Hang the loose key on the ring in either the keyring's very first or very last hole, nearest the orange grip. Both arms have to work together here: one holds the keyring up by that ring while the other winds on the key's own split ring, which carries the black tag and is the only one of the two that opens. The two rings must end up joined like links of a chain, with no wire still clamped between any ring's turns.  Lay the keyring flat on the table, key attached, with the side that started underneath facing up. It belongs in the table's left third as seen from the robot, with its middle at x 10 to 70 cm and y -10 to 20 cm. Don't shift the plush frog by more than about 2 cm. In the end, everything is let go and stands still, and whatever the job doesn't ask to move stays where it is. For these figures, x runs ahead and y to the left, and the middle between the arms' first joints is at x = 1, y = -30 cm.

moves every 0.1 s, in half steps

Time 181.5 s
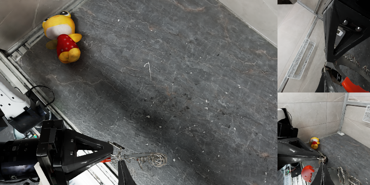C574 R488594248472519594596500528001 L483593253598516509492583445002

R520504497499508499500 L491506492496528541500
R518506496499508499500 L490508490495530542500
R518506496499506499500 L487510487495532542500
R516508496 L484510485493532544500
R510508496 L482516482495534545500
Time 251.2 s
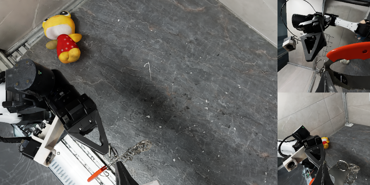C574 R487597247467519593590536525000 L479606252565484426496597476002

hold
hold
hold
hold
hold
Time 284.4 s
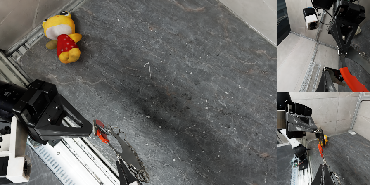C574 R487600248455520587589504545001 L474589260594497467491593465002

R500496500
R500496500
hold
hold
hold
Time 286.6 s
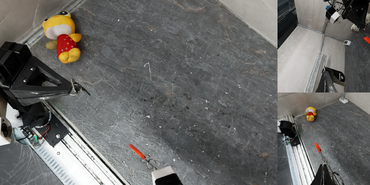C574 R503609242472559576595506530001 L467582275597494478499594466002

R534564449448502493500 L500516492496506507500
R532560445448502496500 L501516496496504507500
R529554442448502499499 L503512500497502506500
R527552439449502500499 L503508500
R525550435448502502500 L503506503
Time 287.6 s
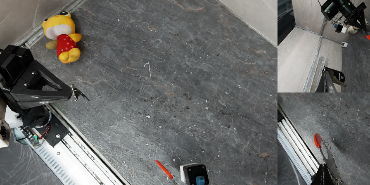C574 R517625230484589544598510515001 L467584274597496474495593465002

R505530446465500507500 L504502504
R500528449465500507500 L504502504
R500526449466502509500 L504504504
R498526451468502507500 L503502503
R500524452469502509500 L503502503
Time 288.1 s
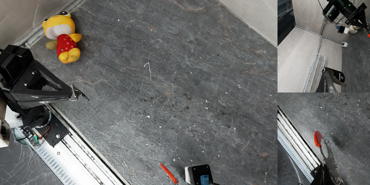C574 R520628228485592537599511512001 L467584274597496475495593465002

R498524451466502509500 L503502503
R500528449466502509500 L503502503
R495526451468502510500
R493520453472500509500
R491518455472500509500
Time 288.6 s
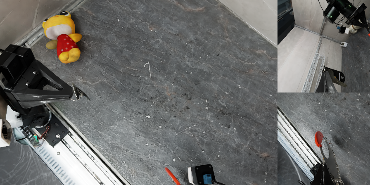C574 R521629227486593533599511511001 L467584274597496475494593465002

R490518456473500510500
R491518458473500510500
R490516459475500509500
R488514460477500509500
R489508466482498507500
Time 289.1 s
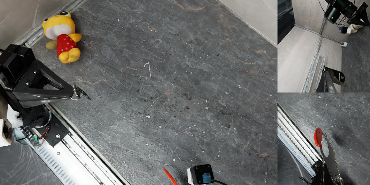C574 R521631224484595527599514510001 L467584274597496475494593464002

R491504472486500506500
R494502480490500504500
R497500489
R499498496
hold
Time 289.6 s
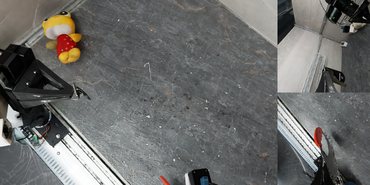C574 R520632221482596521598517509001 L467584274597496475494593464002

R501496501
R503496503
hold
hold
hold
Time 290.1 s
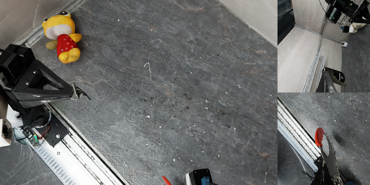C574 R520632221482596522598516509001 L467584274597496475494593465002

hold
hold
hold
hold
hold
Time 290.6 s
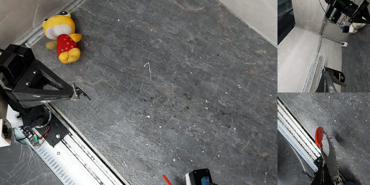C574 R520632221482596522598516509001 L467584274597496475494593465002

hold
hold
hold
hold
hold
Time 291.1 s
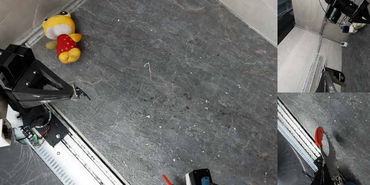C574 R520632221482596522598516509001 L467584274597496475494593465002

hold
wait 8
R504508507500504500500
R509514514499510499500
R516522521497514500500
R521532527494518500500
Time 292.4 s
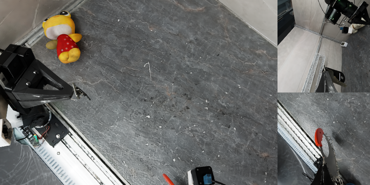C574 R521632222482596523598516507001 L467584274597496475494593465002

R527540530492524500500
R528544531489526500500
R531544534487526499500
R534544537487528499500
R538544538484528499500
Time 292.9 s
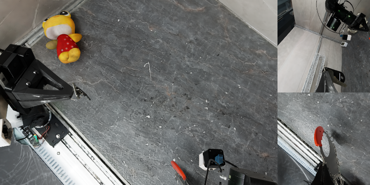C574 R526637229484596521598518493001 L467584274597496475494593465002

R540544539484530499500
R541542541484530499500
R541538544484530499500
R543536545484528499500
R543542539479526502500
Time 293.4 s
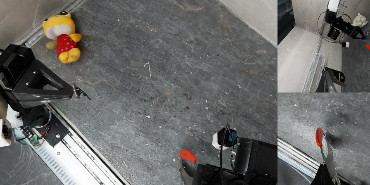C574 R533644239485598516595519476001 L467584274597496475494593465002

R538554529473524504500
R535564518468522507500
R530566513465522507500
R530556515469520509500
R527550515472520509500
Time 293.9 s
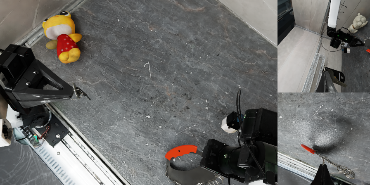C574 R541655249482598503590518460001 L467584274597496475494593465002

R526552511472520509500
R518554504469518511500
R514556503468518513500
R511554500469516514500
R507554496469516514500
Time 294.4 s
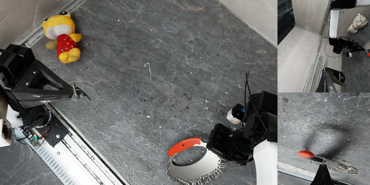C574 R547666255477597494585517450001 L467584274597496475494593465002

R501550490470514516500
R497544486472514514500
R493532482475510514500
R490526479476508513500
R489522477477508511500
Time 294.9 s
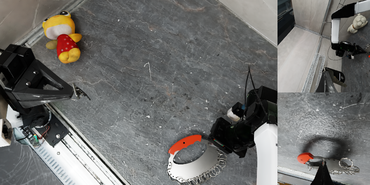C574 R550673258472595488581517444001 L467584274597496475494593465002

R487524473477508511500
R486522472477506511500
R486520472477506511500
R487518473477506511500
R486520472477506511500
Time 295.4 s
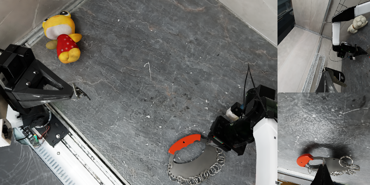C574 R550677259469594486580517442001 L467584274597496475494593465002

R487518470479506510500
R486514469479504510500
R486508469480504509500
R483504469482504507500
R484504468482504507500
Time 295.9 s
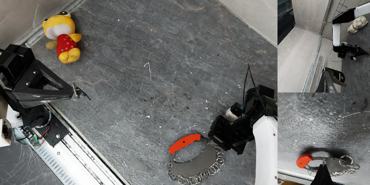C574 R551679259468593484579517441001 L467584274597496475494593465002

R484504468482504507500
R484504468482502507500
R484504470483502506500
R487504476486502506500
R490502482490500504500
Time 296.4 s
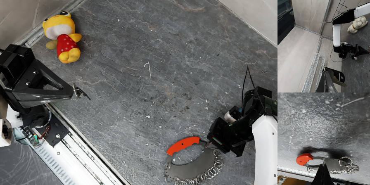C574 R549679257466592479578515439001 L467584274597496475494593465002

R494502489494500503500
R496502493
R499502496
hold
hold
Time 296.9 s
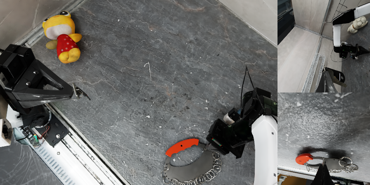C574 R549679255465591477577515438001 L467584274597496475494593465002

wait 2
R500504500
R499506501
R500510503
R501510504
R503512506
R504514507
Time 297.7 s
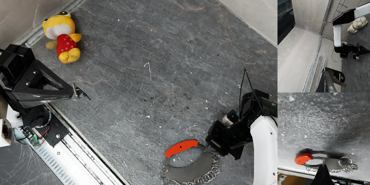C574 R548680254464590476577514438001 L467584274597496475494593465002

R504512510
R504508510
R504506510504500499514
R504504510504500499508
R503504508
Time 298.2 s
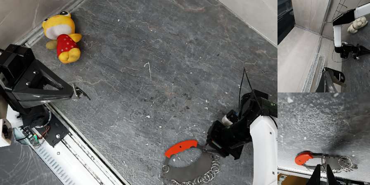C574 R548681254464590476577514438011 L467584274597496475494593465002

R504504507
R504504507
R503504506
R503502503
R503504503
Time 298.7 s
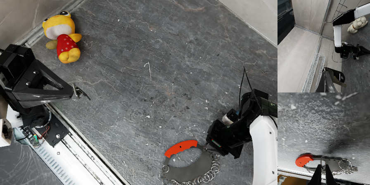C574 R549681255464591477577515438008 L467584274597496475494593465002

R503504506
R503502506
R503500506
R504496507
R504494507
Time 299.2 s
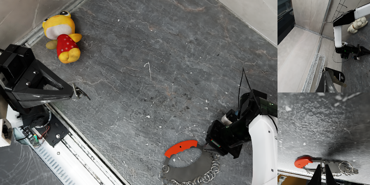C574 R549683255464590477577515438008 L467584274597496475494593465002

R504494507
R503494506
R503496503
hold
hold
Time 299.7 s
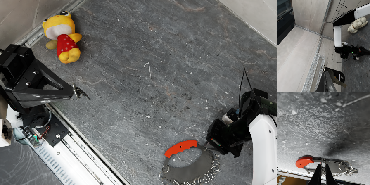C574 R549682256465591478577515438008 L467584274597496475494593465002

hold
R504500504508498494500
R506502508517496489500
R506502508520496486500
R506492506523494483500
R511482511528494480500
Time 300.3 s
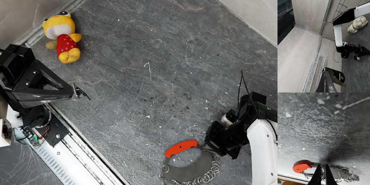C574 R549685256466592481578516439008 L467584274597496475494593465002

R509480511530494479500
R507482510528492477500
R507486513527492479500
R506488514527492479500
R507488513527492479500
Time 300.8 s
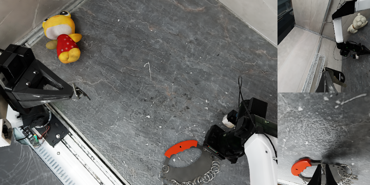C574 R549684255475597493580517443008 L467584274597496475494593465002

R507486513528492477500
R507484516528492477500
R509484517531492477500
R510486518531492477500
R509486517531492477500
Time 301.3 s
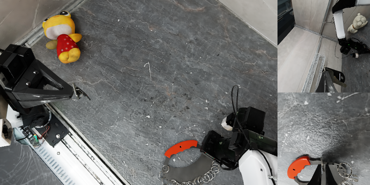C574 R548683254483598504583517447008 L467584274597496475494593465002

R509486520530492476500
R510484521530492476500
R510484521531492477500
R513484521531492477500
R511484523532492476500
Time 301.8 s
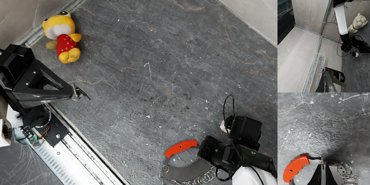C574 R548683253490598514586516451008 L467584274597496475494593465002

R510482524532492476500
R510482524532492476500
R511480525532494476500
R513480527534494474500
R513478527535494476500
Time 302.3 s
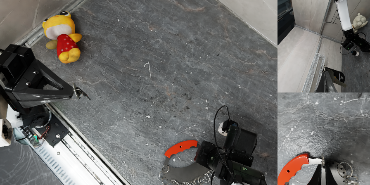C574 R547684252497597525589514456008 L467584274597496475494593465002

R514478528535494476500
R514476531535494476500
R513474532537494474500
R511474531537494474500
R513472530537494474500
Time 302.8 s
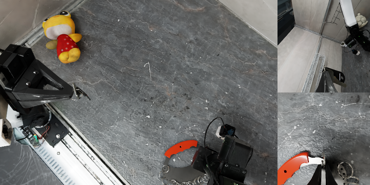C574 R547684252504593536591512460008 L467584274597496475494593465002

R513474527534496477500
R511476525532496479500
R510476524528496480500
R510476524524498484500
R510476524520498486500
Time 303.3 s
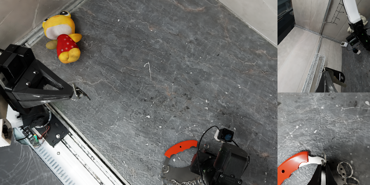C574 R547685251508590543592510463008 L467584274597496475494593465002

R510476524517498489500
R509476523517498489500
R509476523517500489500
R510476521517500489500
R509478520516500490500
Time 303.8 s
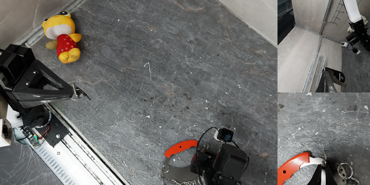C574 R547684252509588546593509464008 L467584274597496475494593465002

R507482518513500493500
R504488513507500496500
R503496506
hold
hold
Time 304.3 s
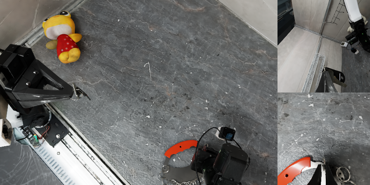C574 R548681254512586550593508465008 L467584274597496475494593465002

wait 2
R500502500
R501504501
R501504501
R501504501
R501504501
R501504501
R501504501
R501504501
R501504501
R501504501500500500493
R501502501500500500493
hold
